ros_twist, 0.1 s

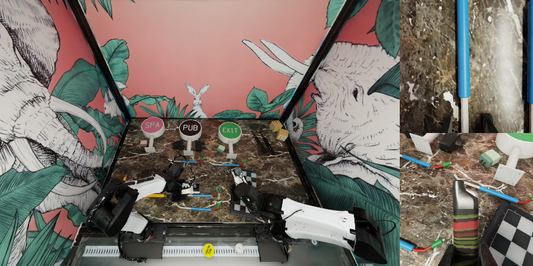R 200 -111 126, 76 30 -59, 37 -93 1, 23. L 171 119 16, -2 -48 -88, -100 2 1, 29. Camera -118 60 892, 64 -1 -77, 0 -100 1

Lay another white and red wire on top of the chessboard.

right_twist: {linear: {x: 0.000, y: 0.000, z: 0.000}, angular: {x: 0.00, y: 0.00, z: 0.00}}
right_gripper: {position: 0.019}
left_twist: {linear: {x: 0.006, y: -0.002, z: 0.000}, angular: {x: 0.00, y: 0.00, z: 0.00}}
left_gripper: {position: 0.030}
